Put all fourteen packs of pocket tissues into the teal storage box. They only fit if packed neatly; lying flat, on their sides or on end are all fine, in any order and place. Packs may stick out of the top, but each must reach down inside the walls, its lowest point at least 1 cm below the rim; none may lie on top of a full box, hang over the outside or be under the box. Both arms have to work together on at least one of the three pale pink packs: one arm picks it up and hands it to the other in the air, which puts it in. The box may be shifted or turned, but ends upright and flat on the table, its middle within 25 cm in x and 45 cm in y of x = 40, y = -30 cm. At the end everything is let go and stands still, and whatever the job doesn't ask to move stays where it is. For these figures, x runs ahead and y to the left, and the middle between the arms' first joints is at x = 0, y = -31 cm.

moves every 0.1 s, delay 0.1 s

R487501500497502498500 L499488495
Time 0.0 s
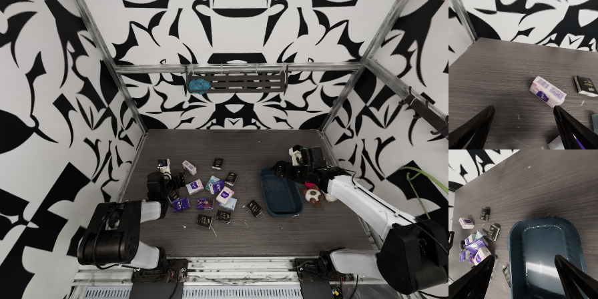C552 R560668352462577551590544500088 L436682361504544590599489501087

R474501501495504497500 L499477490
R462501502492506495500 L499475489495498499500
R459500504492509494500 L499482491489496498500
R465500505492512493500 L498496493483494497500
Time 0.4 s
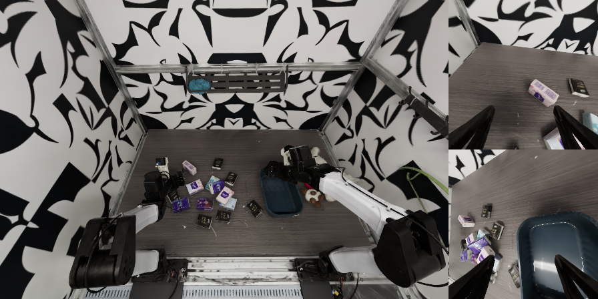C552 R550669351464580547590543498088 L436675359504543590599489501087

R467502503491513492500 L497503491480493496500
R468503503490514492500 L498505488480493496500
R468503502490514491500 L498502487481492496500
R468504500489514491500 L498499488481492496500
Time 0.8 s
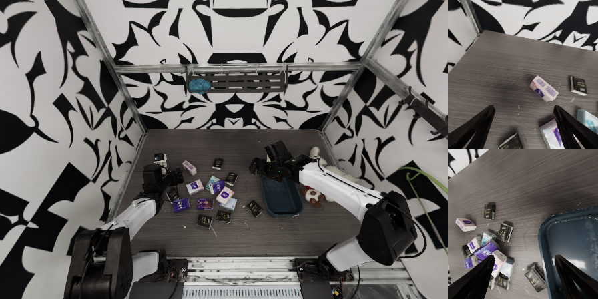C552 R535668353471586543592537488088 L435674358501557582599486508087

R469505499489514490500 L498497487481492496500
R471506498489513490500 L497497487482492497500
R471507497489512489500 L497499485481491497500
R471507495488512489500 L497501483479491496500
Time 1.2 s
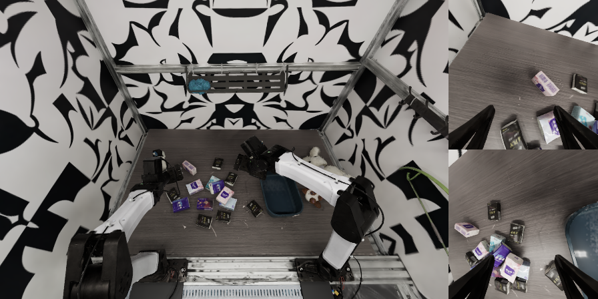C552 R520669355480591537592531477088 L434672356498570572597484518087

R480507494490511490500 L497502485481492497500
R483507493490510489500 L497504483479492496500
R486507492490510488500 L496505481477491496500
R491506494492508490500 L497503483481492497500
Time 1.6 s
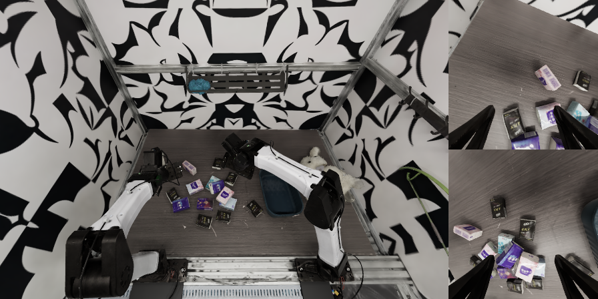C552 R508669356486594531591524467088 L434671354497581559595484527087

R494509490492507490500 L496502482480491497500
R499509489492506489500 L495503479479491497500
R499505493494505490500 L495502483482492498500
R504507492495503491500 L495503481480492498500
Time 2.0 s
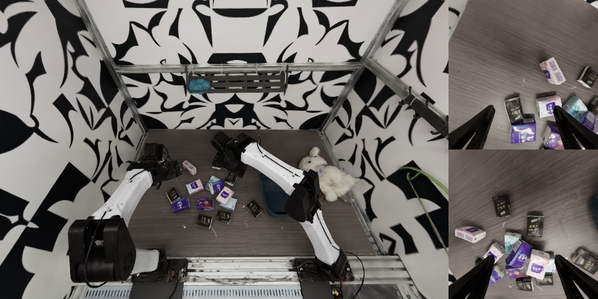C552 R500669357490596527590520461088 L433671351497590544592486536087

R512508489495502491500 L495503478478491497500
R513506491496502492500 L495501483482492498500
R510505495498501494500 L494501481482492498500
R508504496499501494500 L495501479481492497500
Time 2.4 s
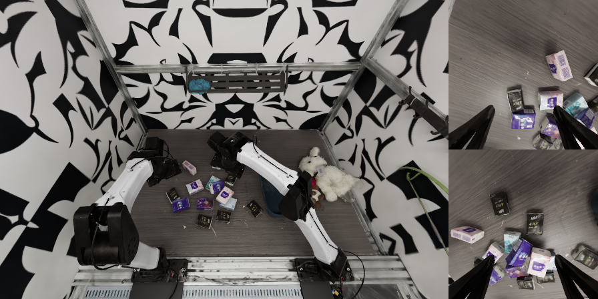C552 R500670355493597524590516459088 L433672348497596529590490543087

R508505497499501495500 L494501481481492497500
R507504497499500495500 L495501481481491497500
R504503498499500497500 L496501478480491496500
R502503499 L497500479480492496500
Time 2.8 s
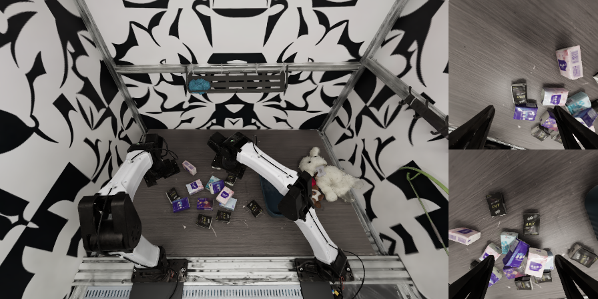C552 R502670355497597523590513458088 L432672346498599515586494550087

L498499482485494497500
L500499484489496498500
R499498501 L501498485492497499500
R499498501 L500497489494498499500
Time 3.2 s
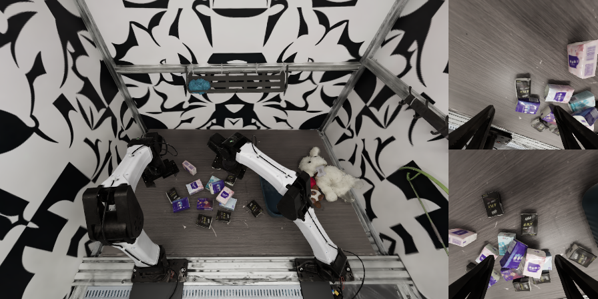C552 R502671354498597523590511458088 L431673344499600504584499554087

L500497492495498499500
L500497493496498499500
L500498494497498499500
L499500495497499500500
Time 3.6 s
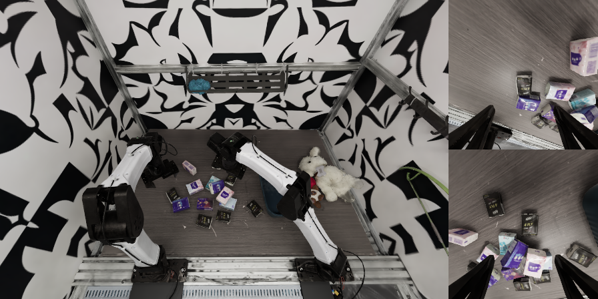C552 R502671354498597523590512458088 L431672343500600501583500555087

L499500497
hold
hold
hold
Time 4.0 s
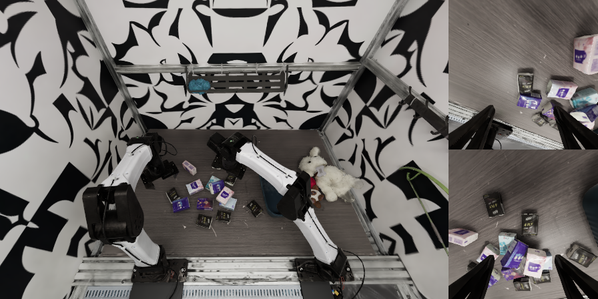C552 R502671354498597523590512458088 L431672341500600499583501556087

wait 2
R503514504499500498490
R507528508497499497490
R507529507497499496494
R508538508496499495500
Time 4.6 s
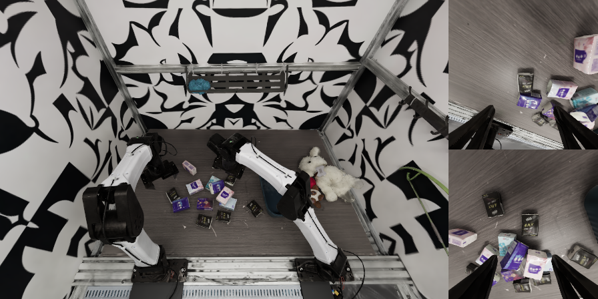C552 R502673355499597522590510458079 L431672341500600499583501556087

R509542511495499495500
R509535510496499496500
R508537509496498496500
R507537507496498496500
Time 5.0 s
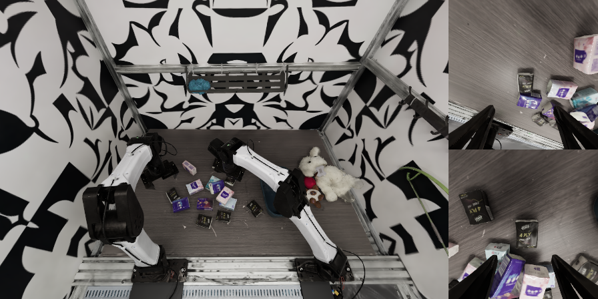C552 R504684357504598518591504458078 L431672341500600499583501556087

R505537507497498498500
R505538506498499498500
R505532505
R503526506
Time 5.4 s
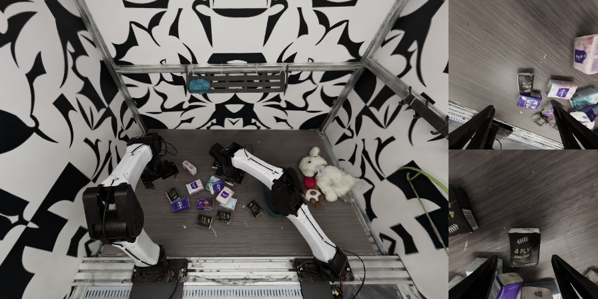C552 R506694358507599516591500459078 L431672341500600499583501556087

R502517506500499501490
R503511504500499501490
R504508503499499500494
R504507501
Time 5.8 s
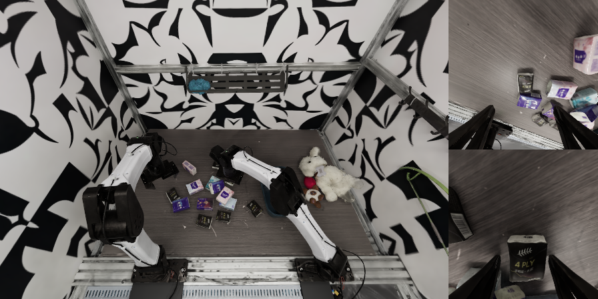C552 R505698359506598517591502459069 L431672341500600499583501556087

R504505501
R504505501
R503505501499499500490
R503505499499500500490
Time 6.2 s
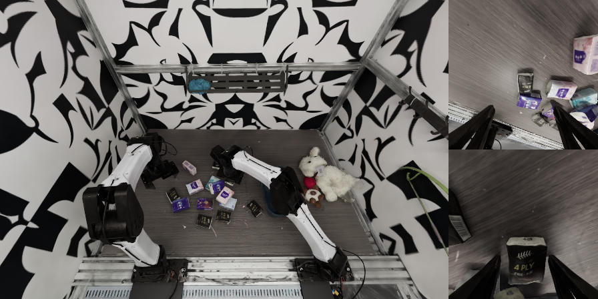C552 R506698360506598517591502459066 L431672342500600499583501556087

R501504498499500500494
R499501498
hold
hold
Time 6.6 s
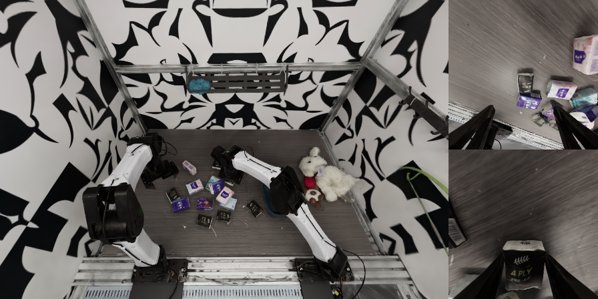C552 R507699360506599516591501460059 L431672342500600499583501556087

R499500499499500500471
R499500499499500500471
R499500499500500500485
R499500500500500500494
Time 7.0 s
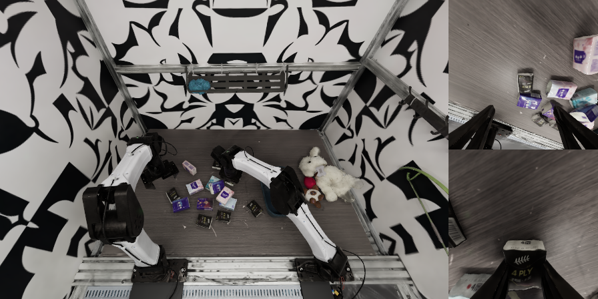C552 R507699360506599516591501460037 L431672342500600499583501556087

R499500500500500500494
R499500500500500500494
R499487500500500500504
R499475499
R499455498500498500500
R501440494501496499500
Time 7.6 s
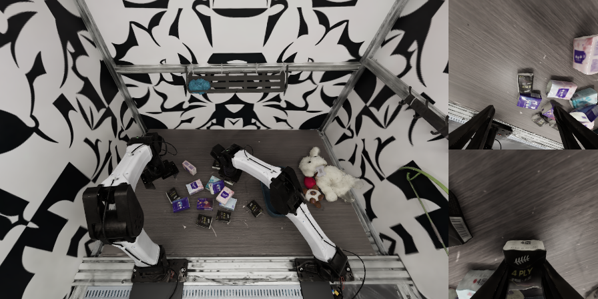C552 R505696360505599516591502460037 L431672342500600499583501556087

R513435491500492498500
R527439485498489495500
R541455483496488494500
R547456487499489496500
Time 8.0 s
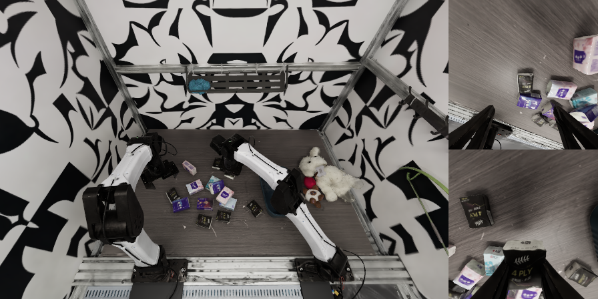C552 R507682359505599516594501466037 L431672342500600499583501556087

R551457493501490499500
R548463501505490502500
R543474504506489503500
R541482503505488502500
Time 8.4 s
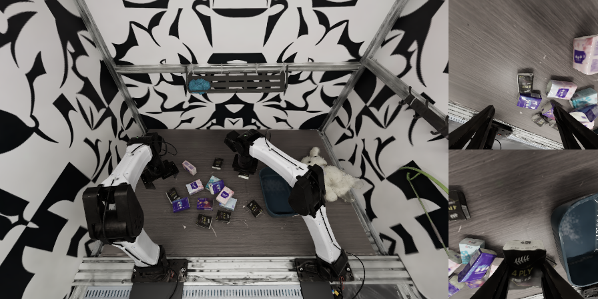C552 R524675355508599511596495474037 L431672342500600499583501556087

R539483504506488503500
R540482505506488503500
R541481504507488503490
R541481504507488503490
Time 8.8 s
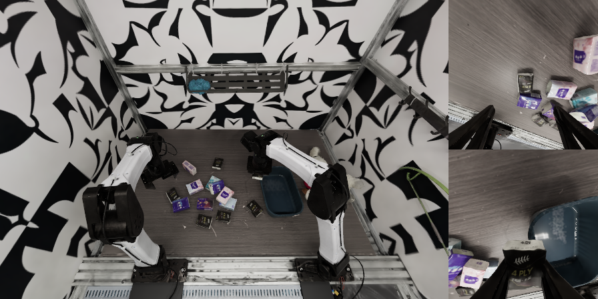C552 R538675354508599510598494482037 L431672342500600499583501556087

R541484503507488503504
R540486503506488502500
R540490504506488502500
R537493504506488502490
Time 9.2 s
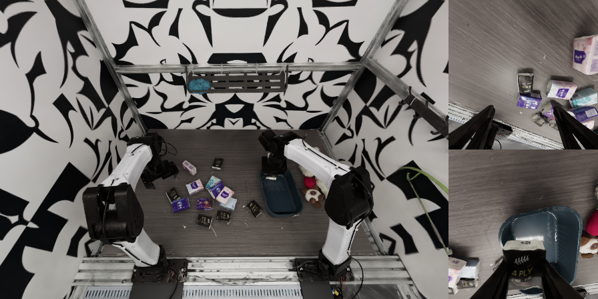C552 R553675354506599511599495490037 L431672342500600499583501556087

R531493503506489502490
R523496504506489502504
R516497505507490502500
R513498505506492502500
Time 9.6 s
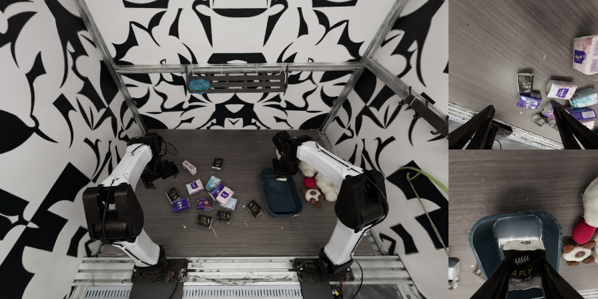C552 R564677354505599511600495498037 L431672342500600499583501556087

R511497505506493501490
R507492506507495501504
R504492505506496501500
R503493504506497502500
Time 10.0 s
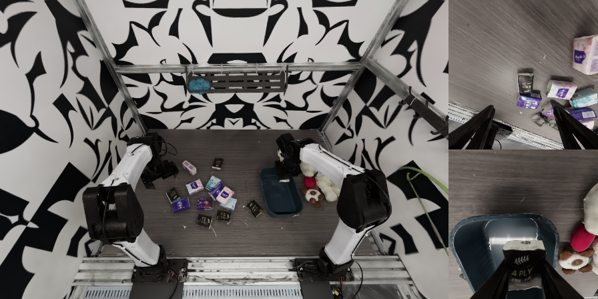C552 R567681354504599512600495504037 L431672342500600499583501556087

R503494504506497502490
R504496503505498501490
R503495504506498501504
R503494504506498501500
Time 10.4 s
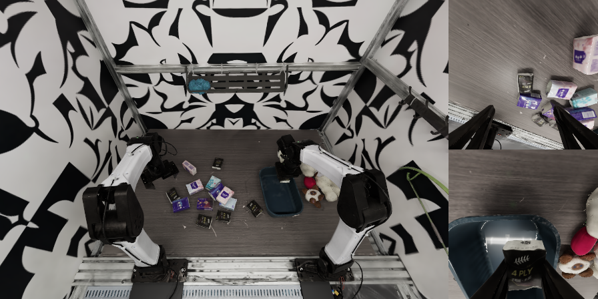C552 R568683354504599512600495506037 L431672342500600499583501556087

R503493503505498501500
R502490503505499501490
R502489503505499501490
R501489502505499501504
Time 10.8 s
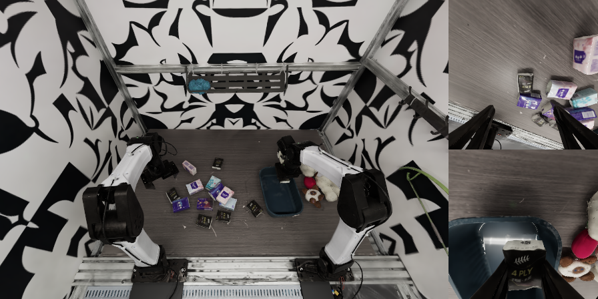C552 R568684355504599513600495507037 L431672342500600499583501556087

R501489502504499501500
R501489501504500501500
R501489502504500501490
R501491501503500501490
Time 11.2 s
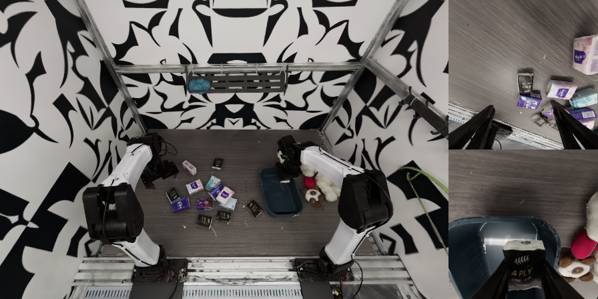C552 R568683355503599514600496507037 L431672342500600499583501556087

R501496501502500501504
hold
hold
R499501500500500500490
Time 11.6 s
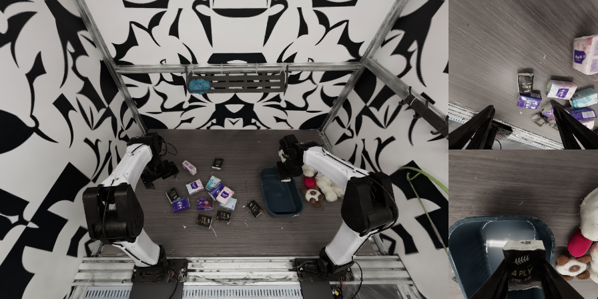C552 R569681355503599517600496507037 L431672342500600499583501556087

R499500500500500500504
hold
R499508500 L501515500500500500490
R498516500500500500490 L502530500500500499490
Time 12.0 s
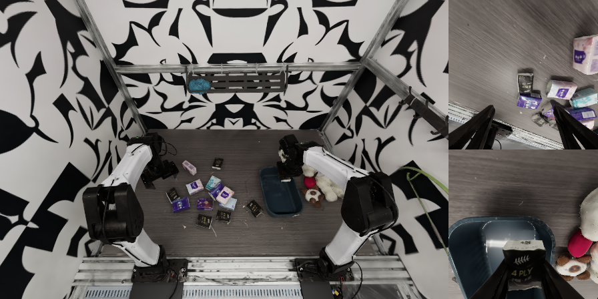C552 R569681355503599517600496507037 L431672342500600499583500556085

R498519500 L503538499500500499494
R497523501499501500504 L504544499
R497526503 L504546503
R497526503 L503541503
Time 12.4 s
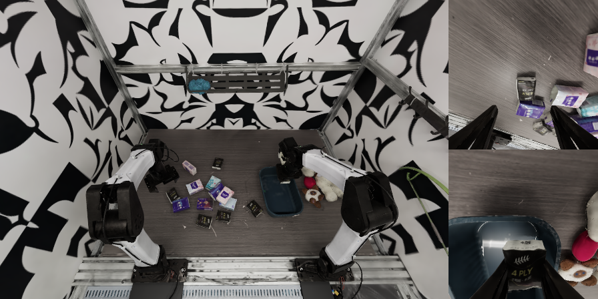C552 R569685355502598518600496507037 L431681341500600499583500556078

R497529502499501500490 L503541503
R497529502499501500504 L502540503
R498528502 L502538502
R498528502 L502535501
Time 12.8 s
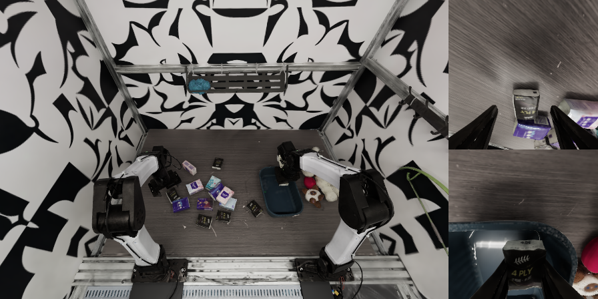C552 R569692355502598518600496507037 L431693341500600499583500556078

R498524501499501500490 L502523501501500500489
R497520501 L502514500500500500489
R498515501499501500504 L502509498500500500484
R498512500 L502508496499500500490
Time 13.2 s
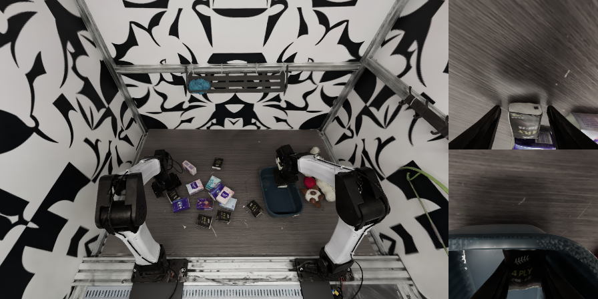C552 R569696355502598518600496507037 L431698342500600501583499556066

R499511499 L503508495498500500494
R499511497497501500490 L503508493
R499510497497501499490 L503507493
R499511497497501499504 L503505495
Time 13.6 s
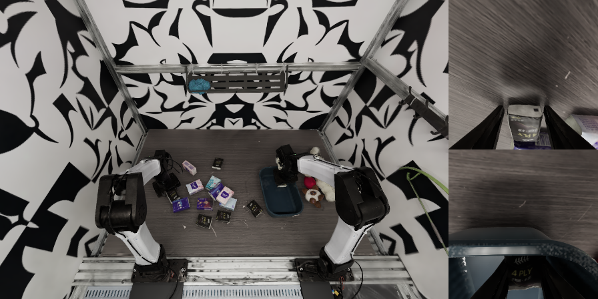C552 R568697356502598519600497507037 L431699342500600501583499556058

R499509497497501499514 L502503498499500500471
R500505499499501500513 L502502498499500500471
R500503499499500500509 L502502499499500500484
R500503498 L503502499499500499492
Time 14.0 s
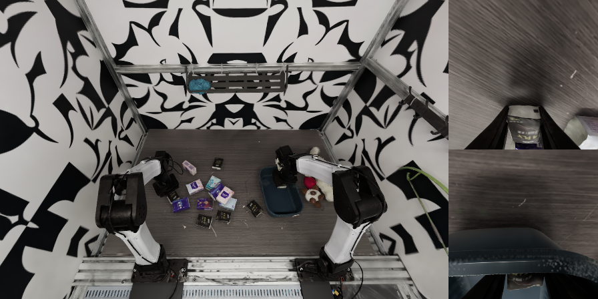C552 R568698355502598518600497506049 L431699341499600500583501556038

R500503498 L502502499499500499492
R500503498 L502502499499500499492
R500503498 L502502499
R500503498 L502502499
R500489499 L502490499
R500476499 L502478499
R500458499499500502500 L502461499501502495490
R499442500501500505500 L500446501503503492490
R497438498501499512500 L500437502507505486490
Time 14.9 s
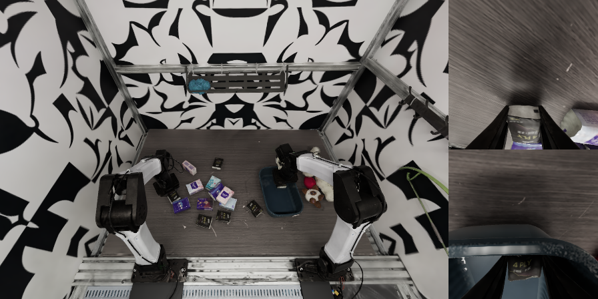C552 R568695355502599514600497506049 L433696341502600498583499556038

R495439495501498519500 L500434501508506482490
R492445493500498523500 L508440498508508479490
R486451491499497526500 L519446497508510477490
R477455489499496527500 L532452496509511475490
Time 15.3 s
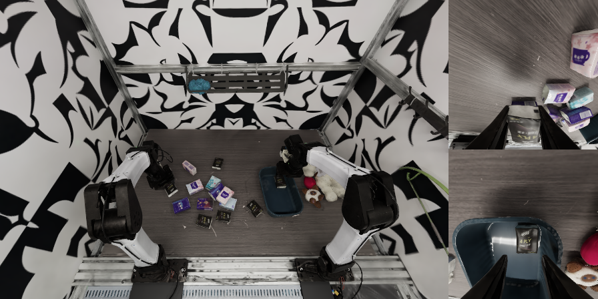C552 R567682355487598513599513504049 L434681343520598504583481552038

R471455489500495528500 L538455498510510475490
R468455490502495529500 L542458501511509474490
R466455491503496530500 L545460504512509474490
R465456492503496530500 L547463506513509474490
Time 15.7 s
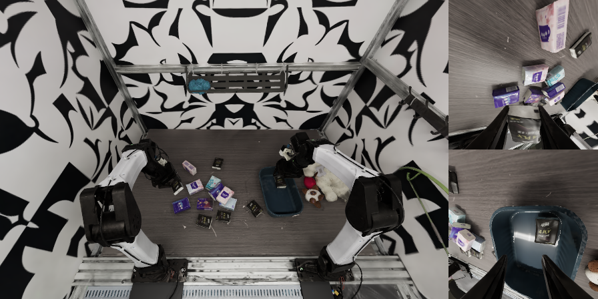C552 R561676352463593507593537504049 L444674342543590506579459545038

R464459491503497530500 L549464506514509474490
R463462490502497530532 L550466507515509474490
R463464490502498530532 L549468506515508474490
R463464491503498531517 L549468507515508473490
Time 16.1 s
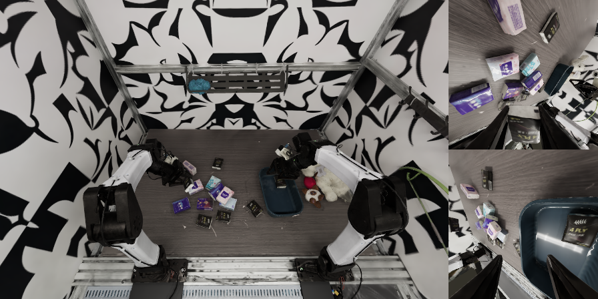C552 R551670348440580503580559503072 L459669343564576507570438536038

R462463492504498531500 L548467508516507473490
R462461493504498531500 L547466509516506472490
R460460494505498531500 L547465510516506472490
R460459493505498532500 L547463511516506471490
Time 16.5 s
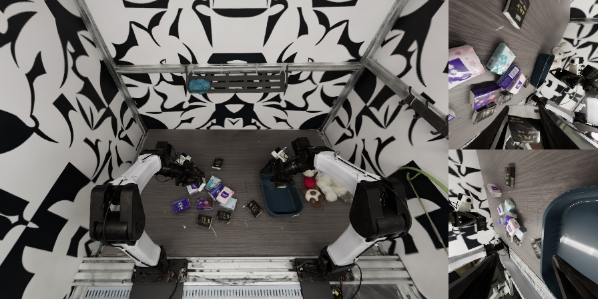C552 R542668346422563501563578499080 L474667344581558506555421527038

R461458493505498532500 L546462512516506471490
R462456495505498532500 L545461512516506471490
R464455497507497531500 L542460512517506472490
R473457500508497525500 L530461512516505477490
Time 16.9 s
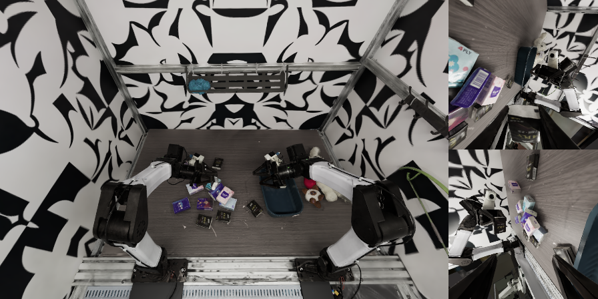C552 R532666342409541500541591494080 L489665344593536504535408520038

R477456500509498523500 L525461513516504480490
R480456501510498521500 L521462513515504482490
R481460498509498520500 L520468510514504484490
R483461498510497518500 L518473508512504486490
